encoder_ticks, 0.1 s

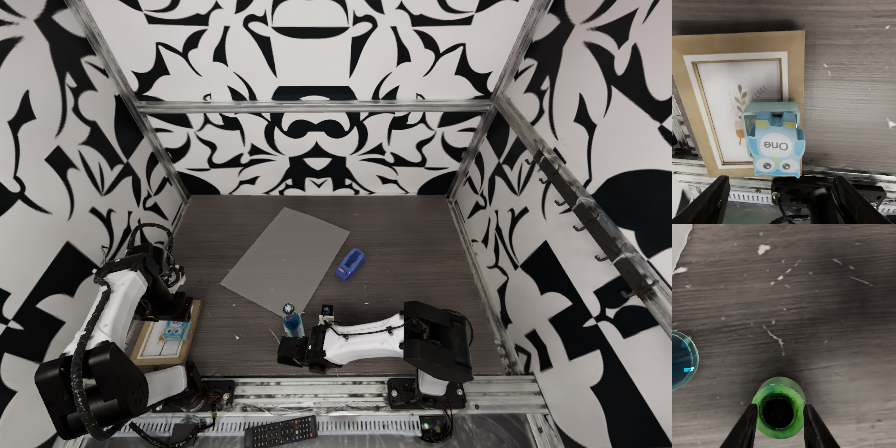R joints 80 97 55 -46 23 85, 113 -38 38, 39 -5 -92, -10 -99 1, 31. L joints 19 72 55 -72 -7 19, 170 379 122, -5 9 -100, -1 -100 -9, 73. Camera -129 -56 887, 63 -2 -77, -1 -100 1
2957,3155,2677,1521,2310,3020,31,2261,2862,2672,1227,1971,2268,73

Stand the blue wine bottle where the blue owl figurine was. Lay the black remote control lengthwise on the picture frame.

2955,3157,2671,1531,2307,3019,31,2166,2823,2682,1145,1969,2232,73
